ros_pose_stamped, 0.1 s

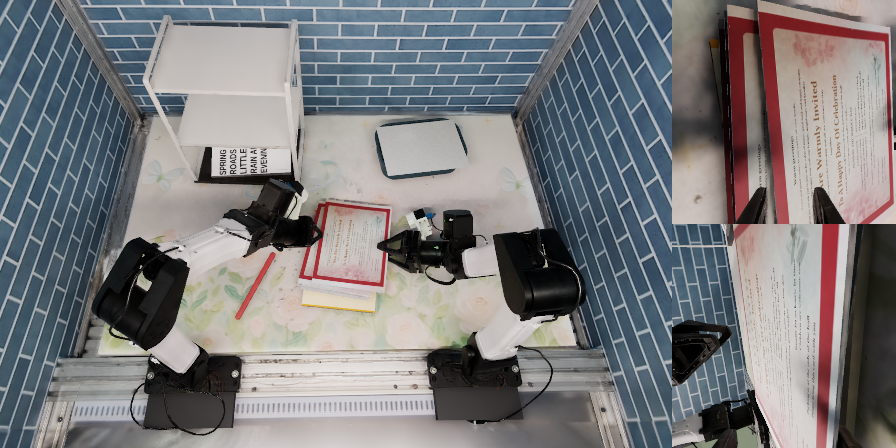R 273 -129 56, 21 91 -37, -9 -36 -93, 52. L 306 46 82, 27 -58 -77, -21 -81 54, 27. Camera -123 17 963, 46 -3 -89, -2 -100 2
right_pose: {position: {x: 0.2727, y: -0.1287, z: 0.0560}, orientation: {x: -0.821, y: 0.096, z: -0.062, w: 0.560}}
right_gripper: {position: 0.0522}
left_pose: {position: {x: 0.3058, y: 0.0464, z: 0.0819}, orientation: {x: 0.938, y: -0.061, z: 0.162, w: 0.299}}
left_gripper: {position: 0.0273}

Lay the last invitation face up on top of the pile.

left_pose: {position: {x: 0.3111, y: 0.0486, z: 0.0899}, orientation: {x: 0.934, y: -0.050, z: 0.184, w: 0.302}}
left_gripper: {position: 0.0278}
